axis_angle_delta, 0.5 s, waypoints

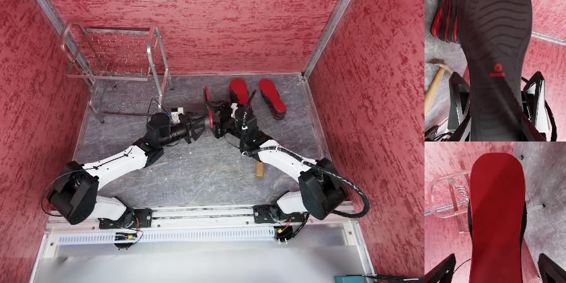R 345 -36 231, 66 72 -23, -30 -3 -95, 95. L 304 -17 243, 48 -86 -15, 28 -1 96, 49. Camera -148 -24 955, 46 -2 -89, -4 -100 1

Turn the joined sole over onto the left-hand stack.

right position: 0.3 0.1 0.2; rotation: 0.74 -0.19 -0.64 1.1; gripper: 9.5
left position: 0.0 0.0 0.0; rotation: 0.87 -0.12 0.48 0.6; gripper: 3.4
